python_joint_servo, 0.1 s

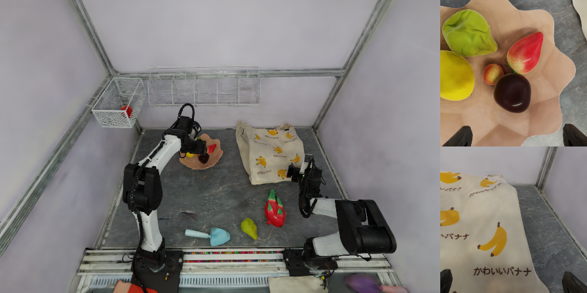R joints 0 83 20 45 15 -1, 376 -350 118, 91 -27 -31, -25 -96 11, 96. L joints -14 111 96 -45 9 -5, 465 162 149, 42 -27 -87, -24 -95 18, 78. Camera -121 49 882, 64 0 -77, -1 -100 -1
right.servo_j([-0.006, 1.452, 0.346, 0.782, 0.268, -0.020])
right.gripper.move(0.096)
left.servo_j([-0.246, 1.938, 1.669, -0.792, 0.156, -0.086])
left.gripper.move(0.078)

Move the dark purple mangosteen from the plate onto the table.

left.servo_j([-0.238, 1.971, 1.667, -0.798, 0.177, -0.088])
